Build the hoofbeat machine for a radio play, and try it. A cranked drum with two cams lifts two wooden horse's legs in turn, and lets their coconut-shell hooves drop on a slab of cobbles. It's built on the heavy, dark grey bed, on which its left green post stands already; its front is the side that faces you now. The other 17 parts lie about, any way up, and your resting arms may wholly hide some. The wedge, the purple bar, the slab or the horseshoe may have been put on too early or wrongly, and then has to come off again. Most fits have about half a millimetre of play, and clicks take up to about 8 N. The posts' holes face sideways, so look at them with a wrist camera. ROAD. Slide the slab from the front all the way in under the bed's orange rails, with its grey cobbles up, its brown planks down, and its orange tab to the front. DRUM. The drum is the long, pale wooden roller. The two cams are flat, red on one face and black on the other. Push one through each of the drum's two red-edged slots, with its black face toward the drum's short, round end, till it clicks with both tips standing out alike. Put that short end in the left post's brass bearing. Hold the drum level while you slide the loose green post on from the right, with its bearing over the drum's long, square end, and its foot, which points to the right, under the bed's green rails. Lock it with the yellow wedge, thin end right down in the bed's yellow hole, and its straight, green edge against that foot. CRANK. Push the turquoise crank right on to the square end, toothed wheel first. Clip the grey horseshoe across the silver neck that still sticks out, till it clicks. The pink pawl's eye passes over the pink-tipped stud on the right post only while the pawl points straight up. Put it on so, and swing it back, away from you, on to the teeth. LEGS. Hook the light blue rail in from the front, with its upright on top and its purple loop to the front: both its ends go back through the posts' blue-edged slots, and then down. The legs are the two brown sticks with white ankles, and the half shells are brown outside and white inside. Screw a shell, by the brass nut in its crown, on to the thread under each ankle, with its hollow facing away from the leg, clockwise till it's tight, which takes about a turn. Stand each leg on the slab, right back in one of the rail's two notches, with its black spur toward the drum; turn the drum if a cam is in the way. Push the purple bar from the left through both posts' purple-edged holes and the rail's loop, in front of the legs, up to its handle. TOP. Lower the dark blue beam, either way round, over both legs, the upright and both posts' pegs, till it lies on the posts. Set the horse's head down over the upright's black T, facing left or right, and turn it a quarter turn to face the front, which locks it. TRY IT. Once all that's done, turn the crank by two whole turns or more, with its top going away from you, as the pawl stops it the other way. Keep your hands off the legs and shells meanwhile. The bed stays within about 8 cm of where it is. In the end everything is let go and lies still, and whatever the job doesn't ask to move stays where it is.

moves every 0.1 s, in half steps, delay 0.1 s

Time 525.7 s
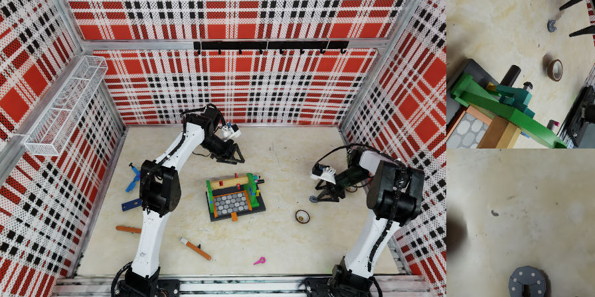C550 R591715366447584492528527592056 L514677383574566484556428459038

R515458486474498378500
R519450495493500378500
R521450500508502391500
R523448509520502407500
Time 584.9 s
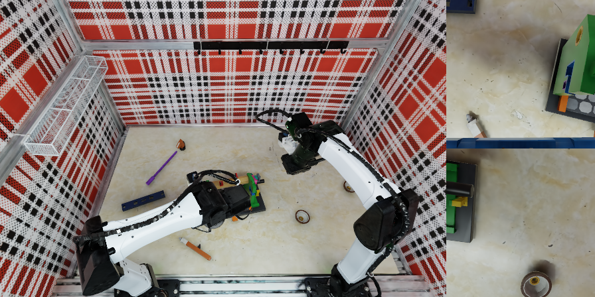C550 R559676367493598517595501532014 L481674336475583550591503541012

L636542545521532496490
L624538542520530498490
L595524535517526498490
L576512533514520499490
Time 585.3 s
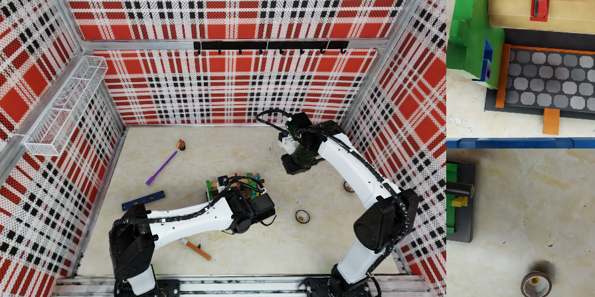C550 R559676367493598517595501532014 L501685341483580557596501527012

L544504535512514500490
L526498543511510502490
L507496543510506503490
L494496545507500504490
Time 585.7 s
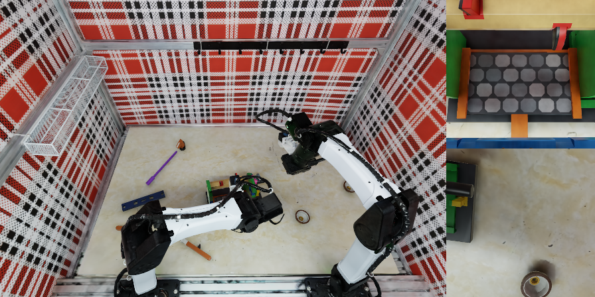C550 R559676367493598517595501532014 L508689346488579560598499520012

L493494531507500504490
L499492518507502504490
L502492508507502504490
L501492505505502503490
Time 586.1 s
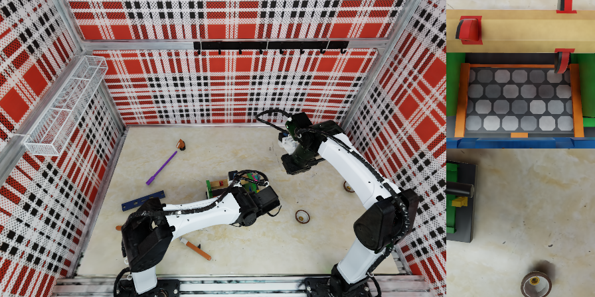C550 R559676367493598517595501532014 L507689349488579560598499520012

L501492505505500503490
L501492505505500503490
L500492507505500503490
L500492504
